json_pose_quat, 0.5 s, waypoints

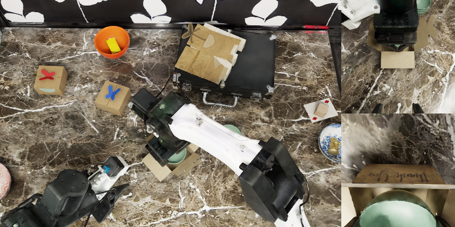R 277 10 63, -1 -2 -100, 66 -75 1, 72. L 168 131 156, 50 -57 -65, -75 -66 0, 29. Camera -1 -3 939, 40 2 -92, 1 -100 -2
{"right": {"position": [0.277, 0.010, 0.063], "rotation": [0.007, 0.936, 0.351, -0.010], "gripper": 0.072}, "left": {"position": [0.168, 0.131, 0.156], "rotation": [0.173, 0.828, -0.373, 0.380], "gripper": 0.029}}

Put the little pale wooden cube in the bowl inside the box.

{"right": {"rotation": [0.006, 0.936, 0.351, -0.012], "gripper": 0.073}, "left": {"position": [0.168, 0.132, 0.155], "rotation": [0.172, 0.829, -0.369, 0.384], "gripper": 0.030}}
